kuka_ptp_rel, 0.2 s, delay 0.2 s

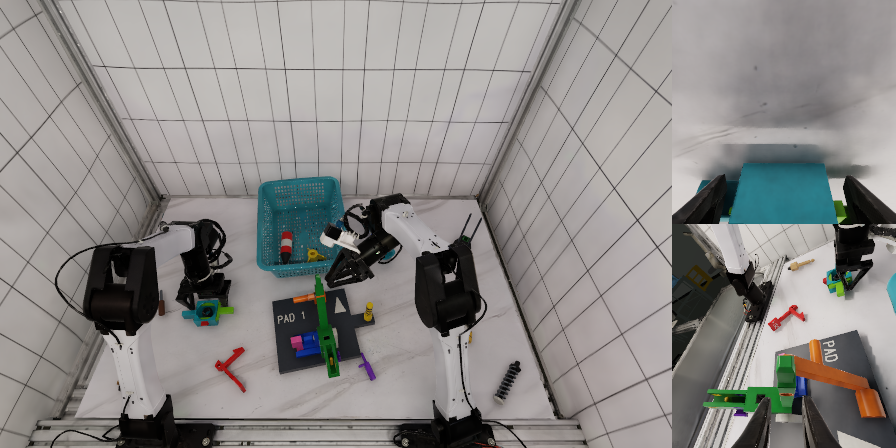R joints 18 124 106 -93 -62 -80, 301 -52 183, -43 79 -43, 84 19 -50, 22. L joints -3 120 83 -68 1 -7, 319 284 21, -27 -1 -96, 6 -100 0, 82. Camera -123 -60 886, 65 0 -76, 0 -100 0

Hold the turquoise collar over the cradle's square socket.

R: GRIP(21.8)
L: GRIP(81.9)
